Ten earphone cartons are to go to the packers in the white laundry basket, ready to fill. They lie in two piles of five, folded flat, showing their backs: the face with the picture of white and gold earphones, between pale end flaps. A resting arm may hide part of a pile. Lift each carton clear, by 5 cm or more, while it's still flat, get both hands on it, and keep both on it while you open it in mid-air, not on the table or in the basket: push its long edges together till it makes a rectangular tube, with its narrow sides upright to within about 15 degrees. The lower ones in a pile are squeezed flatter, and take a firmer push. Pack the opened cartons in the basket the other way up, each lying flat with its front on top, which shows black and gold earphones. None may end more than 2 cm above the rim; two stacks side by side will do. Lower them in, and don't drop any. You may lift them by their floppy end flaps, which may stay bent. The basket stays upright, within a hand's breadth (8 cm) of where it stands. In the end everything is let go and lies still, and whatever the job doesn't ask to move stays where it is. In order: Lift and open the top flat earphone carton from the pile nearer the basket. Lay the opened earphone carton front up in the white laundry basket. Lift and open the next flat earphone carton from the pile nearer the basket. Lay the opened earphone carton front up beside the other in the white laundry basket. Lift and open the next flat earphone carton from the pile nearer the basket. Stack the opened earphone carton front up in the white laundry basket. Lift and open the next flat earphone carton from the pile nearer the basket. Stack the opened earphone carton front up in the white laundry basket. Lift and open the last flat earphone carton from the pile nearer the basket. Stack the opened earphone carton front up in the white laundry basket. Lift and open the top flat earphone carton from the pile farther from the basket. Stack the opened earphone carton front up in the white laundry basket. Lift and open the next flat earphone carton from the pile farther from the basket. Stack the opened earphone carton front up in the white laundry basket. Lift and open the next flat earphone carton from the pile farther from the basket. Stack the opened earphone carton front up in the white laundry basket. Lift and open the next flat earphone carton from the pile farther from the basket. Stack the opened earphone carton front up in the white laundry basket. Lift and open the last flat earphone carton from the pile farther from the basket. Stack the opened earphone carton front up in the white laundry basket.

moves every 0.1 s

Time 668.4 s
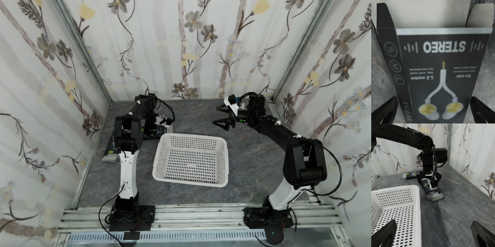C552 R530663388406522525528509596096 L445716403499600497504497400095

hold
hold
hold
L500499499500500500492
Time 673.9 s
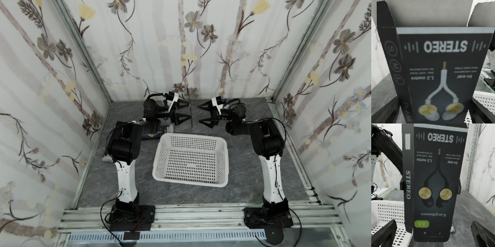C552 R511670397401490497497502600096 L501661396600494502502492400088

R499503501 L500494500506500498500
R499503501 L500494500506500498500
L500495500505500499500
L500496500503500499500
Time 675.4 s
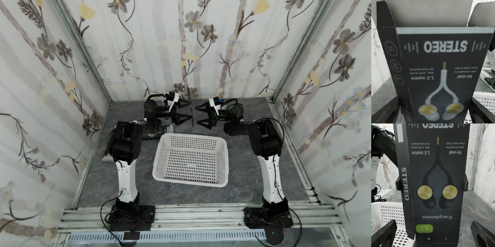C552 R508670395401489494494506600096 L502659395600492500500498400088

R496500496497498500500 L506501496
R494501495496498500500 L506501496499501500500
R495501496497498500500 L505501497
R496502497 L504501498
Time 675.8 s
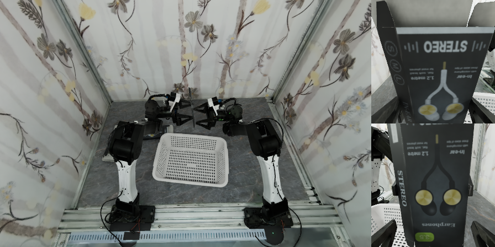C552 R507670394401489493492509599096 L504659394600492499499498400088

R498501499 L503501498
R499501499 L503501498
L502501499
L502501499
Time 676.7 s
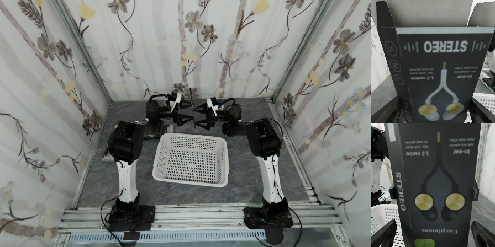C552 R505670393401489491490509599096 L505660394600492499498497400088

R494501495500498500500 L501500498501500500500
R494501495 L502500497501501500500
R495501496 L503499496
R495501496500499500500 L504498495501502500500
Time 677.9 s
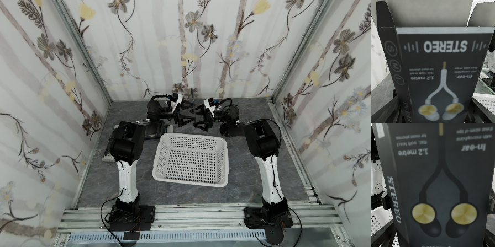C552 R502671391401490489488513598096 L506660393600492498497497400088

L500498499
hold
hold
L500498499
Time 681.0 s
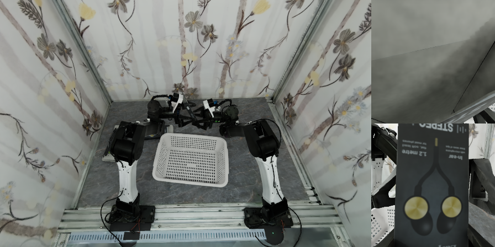C552 R502671390401490489488511599069 L506659392600492496495497400094

R499496491500503498490 L467504502500498500500
R497496488500504497490 L461507502499496500500
R496498487500506496490 L464510502499492502500
R495501487500508495490 L469511503498488503500
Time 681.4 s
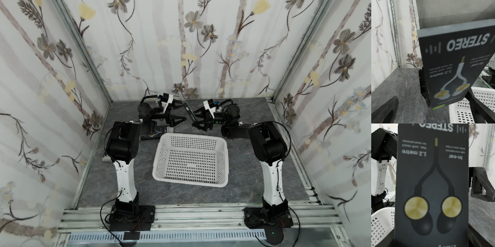C552 R502667385401492492491511599069 L494661394600493502502495400094

R497505486500509493490 L472511506499485505500
R497507486500509491490 L472510512502483506500
R498509486501509490490 L470517519501481508500
R499511486501509488490 L468526522499481510500
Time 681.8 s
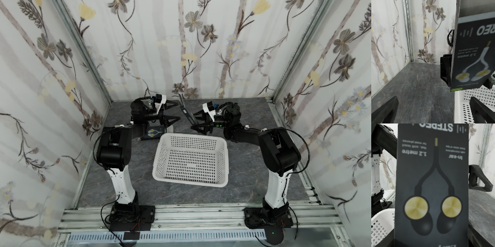C552 R501664379400499500500510600069 L485661396599498517517497401094

R501516485501509487490 L468532523498481512500
R502518484500508485490 L468534522498483514500
R504521484500507484490 L469535520498484516500
R504522484500507483490 L468534519498486517500
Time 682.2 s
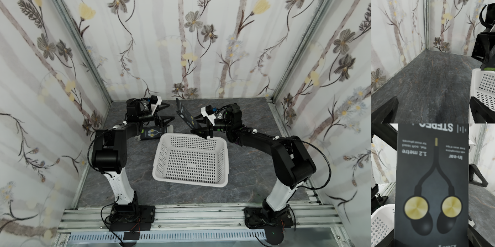C552 R502664373401511508509506599069 L475670403594511534534497406094

R506526483500506481490 L469530519499488519500
R506527482500505480490 L468529518499489521500
R507529483500504479490 L469531515498491524500
R509531483499503478490 L469537513496493526500
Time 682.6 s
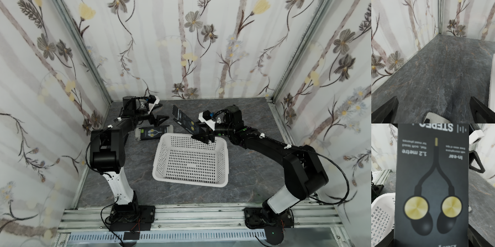C552 R503667367405528515516502599069 L466676409585528544545504411094

R509532484498502476490 L470542510494496528500
R509531485498501476490 L470549507491498529500
R509526488499500476490 L472554502488500529500
R509523490500499477490 L473555497486501529500
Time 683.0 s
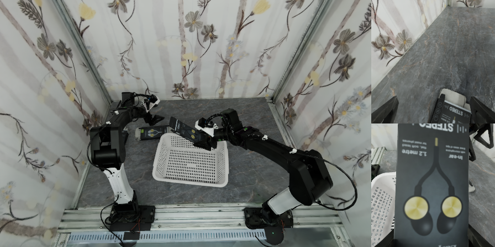C552 R506675362415550516518501598069 L458684413573551545546512412094

R509522492500499478490 L476551493486503529500
R508522492499498478490 L478547491486505529500
R508523493498498479490 L481544489486507529500
R507523495497497480490 L483542486485508528500
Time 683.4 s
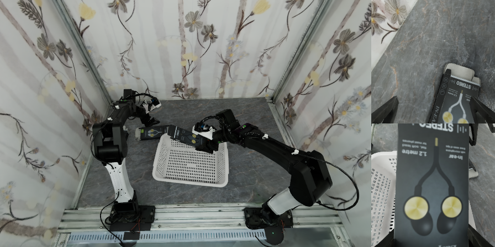C552 R509679359427566516517496598069 L451693414557573538541516410094

R506526497496497482490 L488541483484510528500
R505529498494497482490 L489540480483510527500
R504529499494497484490 L490537479483511527500
R502525499495497486490 L490536478482511526500
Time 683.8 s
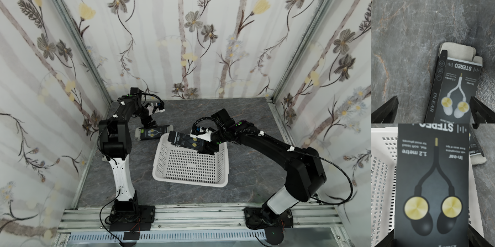C552 R511685358439578513515496599069 L449700412538589525529514405094

R501523500495497488490 L491533478483511525500
R500521500495497489490 L491531477483511523500
R499517501496498492490 L492525479486508517500
R498516501496498493490 L493522481487507515500
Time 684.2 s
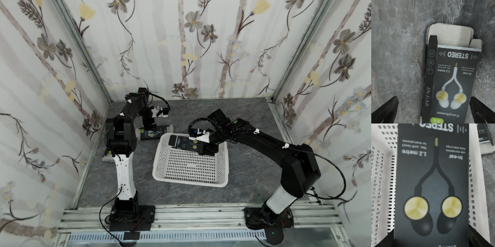C552 R512688357447584510514497599069 L448705409521597514519510402094

R498515501496498494490 L493520483488507514500
R496514502496498495490 L495519486489507511500
R496515502496498495490 L497520485489507511500
R496516501496497495490 L497520484489507511500
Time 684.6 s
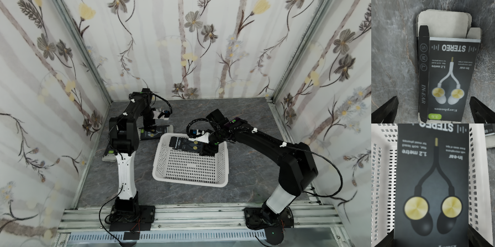C552 R513690357451587509514497599069 L447708407511599508514506401094

R496514502496497496490 L498518485490506510500
R496514502496497496490 L499517487490507509500
R496514502496498496490 L498517487490507509500
R495513502496498497490 L498516489491506507500
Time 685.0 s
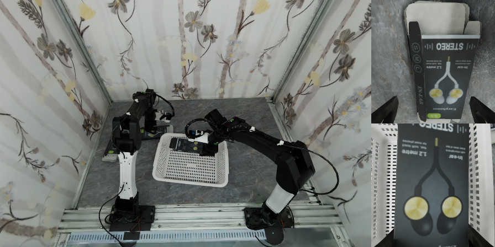C552 R513691358454589508513498599069 L447710406503600504509504400094

R495512501496498498490 L498515488492505505500
R494510501497498499490 L498512489493504503500
R494509501497498499490 L499511490493503502500
R494509501497498500490 L499511490493503502500
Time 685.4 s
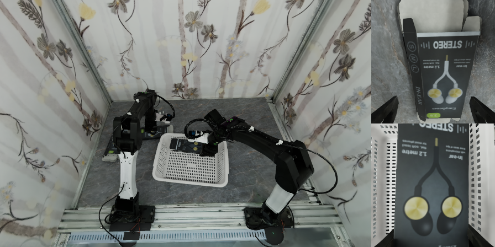C552 R513692358455589508513498599069 L446710406501600503507503400094

R494509501497498500490 L500511490493502502500
R495508501497498500490 L500511491494502501500
R495505500 L501507493496501501500
R496500499 L500502497
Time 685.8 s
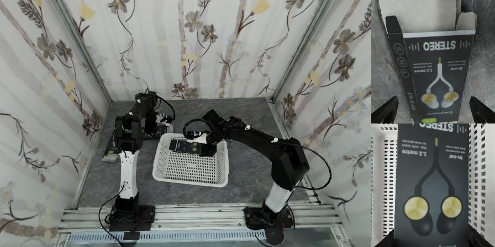C552 R512695359457590505512500599069 L446713404499600497505497400094

R497498498 L500500498
R498499498
R499499498
hold
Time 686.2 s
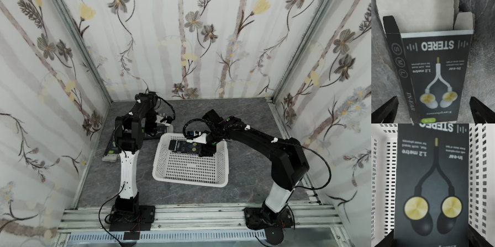C552 R512694358456590504511501599069 L446713403499600497505497400094

hold
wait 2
R501500502 L500501502500497500500
R501500504 L500502503500495500500
R501513504 L500504503500495500500
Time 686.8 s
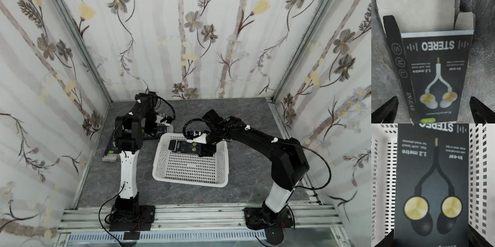C552 R512694358455589504511501599069 L446713403499600497506497400094

R501526504 L500506503500496500500
R501539503 L500511504501497500500
R502546502 L500514504
R501535503 L500514503
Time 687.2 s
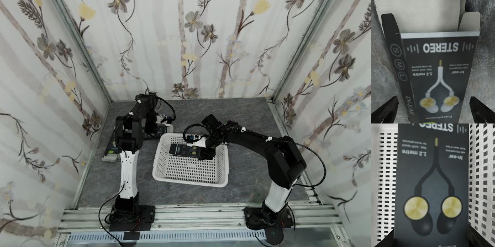C552 R512704357457590502511503599069 L446715404499600497508497400094

R500528505 L500511502
R499523506502501502490 L500507503
R500524504 L500506503
R501525503 L500506502
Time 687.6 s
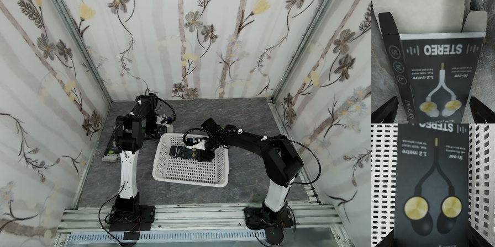C552 R511710358455589503510501599069 L446716404499600497508498400094

R502519502 L500505501
R502516502 L500504501
R502515502
R503517501
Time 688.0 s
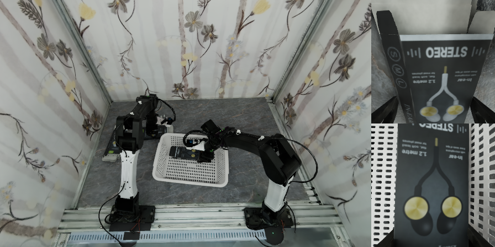C552 R511712359455589504510500599069 L446718404499600497509497400094

R504517500
R504517499
R504517500
R504515500
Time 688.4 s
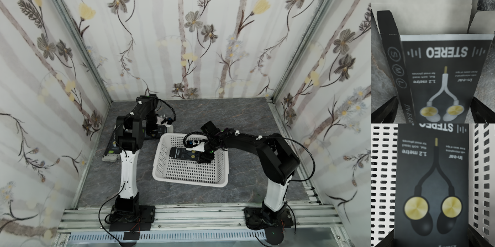C552 R511715359455589504510500599069 L446718404499600497510497400094

R504512499
R504510499
R505509499
R505509498
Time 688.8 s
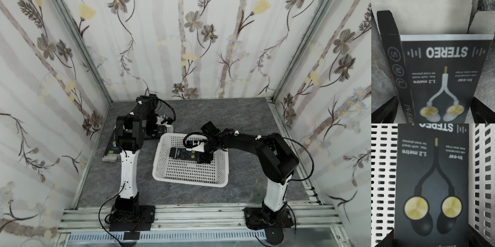C552 R511716359455589505510500599069 L446718404499600497510497400094

R505509498
R504508499
R503504500
R501502501
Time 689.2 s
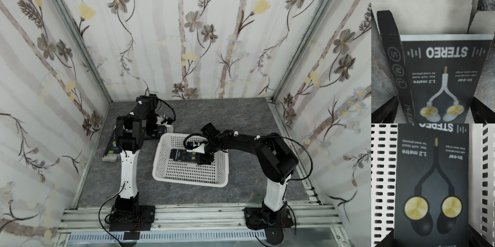C552 R511718358455589504510501599069 L446718404499600497510497400094

hold
hold
hold
hold
R501500500500501499514 L500499500500500499493
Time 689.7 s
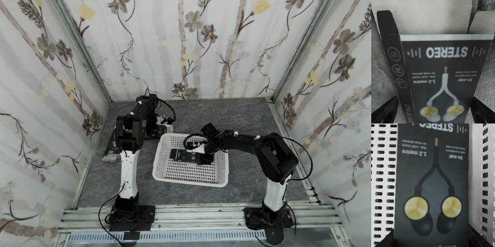C552 R511718358455589504510501599070 L446718404499600497510497400093

R501500500500500499511 L500499500500500499493
R501500500500500499508
hold
hold
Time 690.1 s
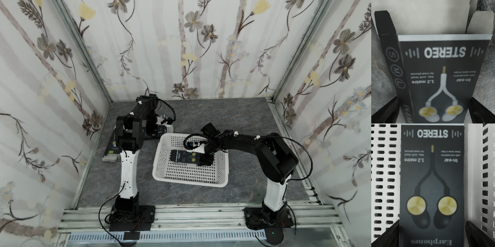C552 R511718358455589504510501599080 L446718404499600497510497400089

hold
R501491500
R500481500
R500465501502501501500 L501491500
R498450503504501503500 L501482500500500498500
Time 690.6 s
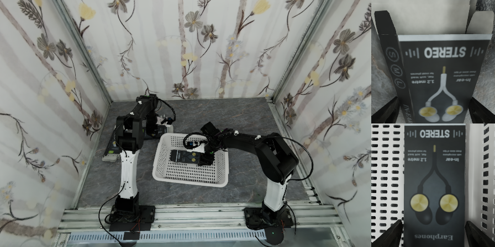C552 R512715358457590502510503599080 L446717404499600497510497400089

R499440502505502505500 L503478502501500493500
R498435502506503506500 L504478503502500489500
R499441500506503506500 L503481502502500487500
R499445497505503506515 L505477505504499485500
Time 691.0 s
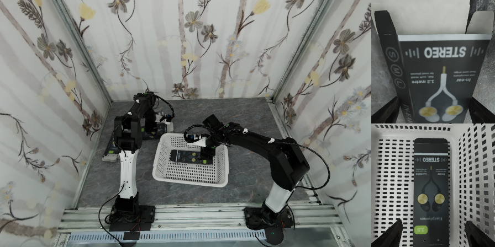C552 R511700358452587507512498599083 L447714405508600497511496401089

R499445495504503507515 L510472509507498483500
R498446496504503508509 L514468512509498483500
R496442494505504511500 L518463516512498482500
R494441491506503514500 L521459519515498481500
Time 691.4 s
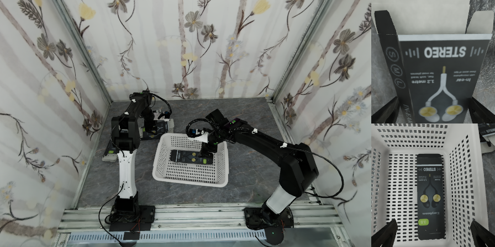C552 R511687358448584512515495599094 L450711406523597500513497401089

R494445491505503515500 L520459520515498482500
R491450490505502519500 L524457521517497480500
R488456491504502523500 L528457521517496478500
R487468494504501526500 L533456520518497475500
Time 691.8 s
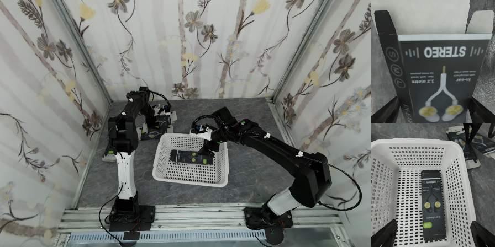C552 R510676355436575516518495598094 L456703411539591512515506401089

R487476498503500528500 L537453521520497474500
R487482507503499529500 L539451520521499473500
R488483515503498531500 L541448520521500473500
R488481521504496532500 L543446519522501472500
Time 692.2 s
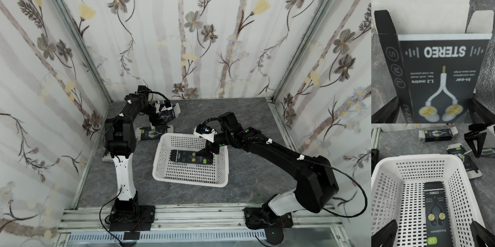C552 R508678355421559515520502598094 L465695415558578525521515403089

R489480525504494532500 L546444516522502472500
R489481530504493531500 L548443511521504472500
R492484532503492529500 L548440509521505471500
R493482521504493522500 L535448508517505478500
